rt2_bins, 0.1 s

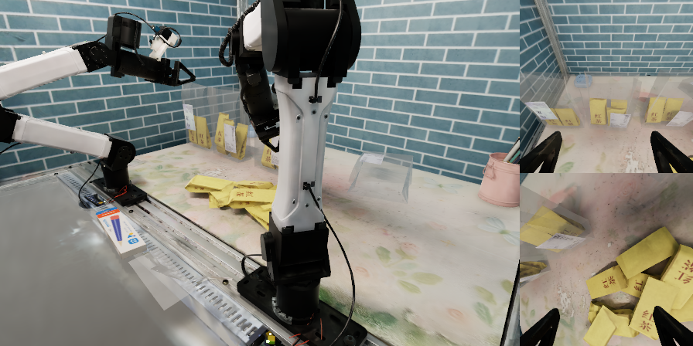R 249 -28 176, 50 16 -85, -41 -82 -39, 91. L 235 301 292, 96 1 -27, 1 -100 0, 88. Camera -292 -502 377, 67 63 -39, 68 -73 0

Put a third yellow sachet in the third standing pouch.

0 122 126 121 133 141 122 3 128 128 128 128 128 128 11
